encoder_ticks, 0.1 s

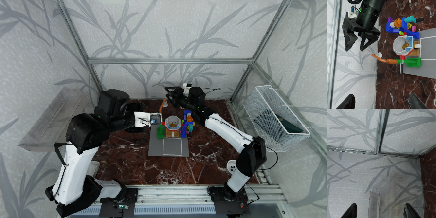R joints 33 100 90 6 -15 82, 439 32 380, 67 74 -7, 4 -12 -99, 56. L joints -37 78 125 -83 2 63, 222 130 458, 63 -51 -59, -70 -4 -71, 61. Camera -111 61 894, 64 -1 -77, -1 -100 0
2427,3184,3074,2121,1880,2980,56,1633,2932,3470,1109,2072,2761,61

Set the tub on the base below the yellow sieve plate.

2406,3179,3113,1994,1844,2824,56,1671,2871,3406,1107,2026,2638,61
